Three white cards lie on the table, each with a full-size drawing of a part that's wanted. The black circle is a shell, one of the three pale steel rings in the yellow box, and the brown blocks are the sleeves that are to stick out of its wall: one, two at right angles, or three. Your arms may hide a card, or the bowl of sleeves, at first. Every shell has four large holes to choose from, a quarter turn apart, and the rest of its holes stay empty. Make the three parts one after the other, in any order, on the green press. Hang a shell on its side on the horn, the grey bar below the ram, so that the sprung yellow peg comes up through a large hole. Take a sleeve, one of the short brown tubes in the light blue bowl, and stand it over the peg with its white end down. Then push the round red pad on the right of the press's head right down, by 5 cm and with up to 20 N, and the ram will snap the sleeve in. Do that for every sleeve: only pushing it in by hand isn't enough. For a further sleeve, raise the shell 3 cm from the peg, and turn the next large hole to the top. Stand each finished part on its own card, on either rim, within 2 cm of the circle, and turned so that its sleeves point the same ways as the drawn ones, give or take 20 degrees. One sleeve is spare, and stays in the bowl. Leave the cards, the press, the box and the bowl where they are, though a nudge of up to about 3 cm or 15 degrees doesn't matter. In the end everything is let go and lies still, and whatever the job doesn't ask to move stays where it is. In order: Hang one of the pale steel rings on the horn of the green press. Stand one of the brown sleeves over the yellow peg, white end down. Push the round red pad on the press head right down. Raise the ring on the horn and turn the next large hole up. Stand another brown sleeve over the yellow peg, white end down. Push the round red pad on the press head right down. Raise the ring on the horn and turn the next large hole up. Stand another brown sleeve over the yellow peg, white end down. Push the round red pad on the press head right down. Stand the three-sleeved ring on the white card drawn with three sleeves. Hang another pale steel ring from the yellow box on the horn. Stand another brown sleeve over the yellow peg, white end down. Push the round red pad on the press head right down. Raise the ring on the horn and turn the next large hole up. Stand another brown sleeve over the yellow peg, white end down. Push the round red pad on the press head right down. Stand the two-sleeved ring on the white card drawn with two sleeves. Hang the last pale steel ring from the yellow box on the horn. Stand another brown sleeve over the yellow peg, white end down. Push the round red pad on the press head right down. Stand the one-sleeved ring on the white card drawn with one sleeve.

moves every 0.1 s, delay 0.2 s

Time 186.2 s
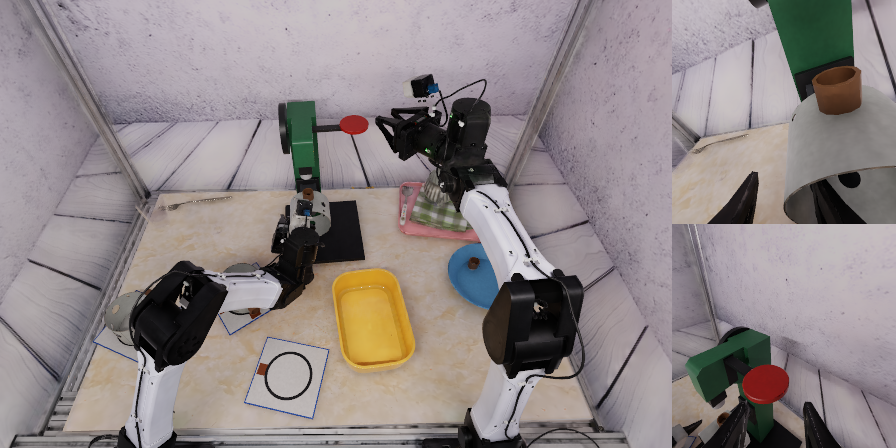C549 R524616414432503574574500568039 L468684404480512597594532515039

R500504502
R500504502
R500503502
R500503502
R500503501
hold
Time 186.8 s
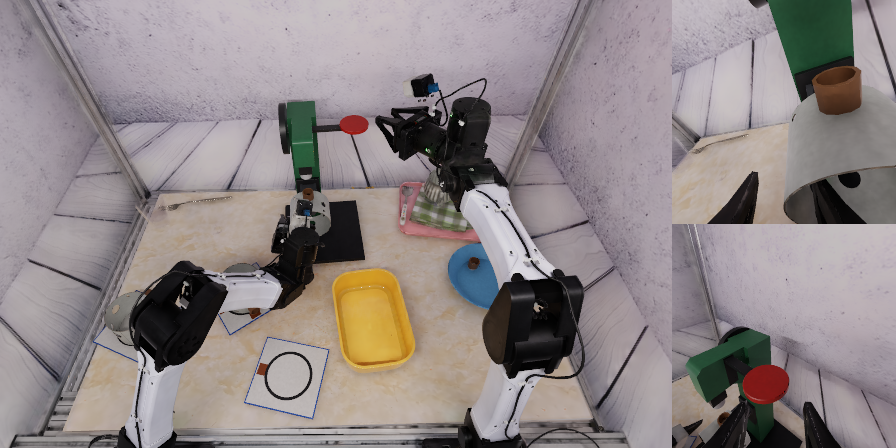C549 R524616415432503574574500568039 L468684404480512597594532515039

hold
hold
L500501500500499500461
L500500500500499500461
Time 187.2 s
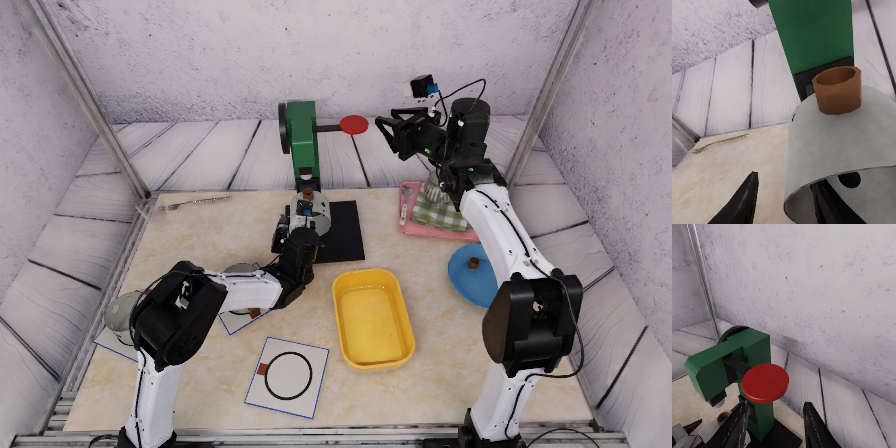C549 R524616415432503574574500568039 L468684404480512597594532515039

L500500500500499500484
hold
hold
hold
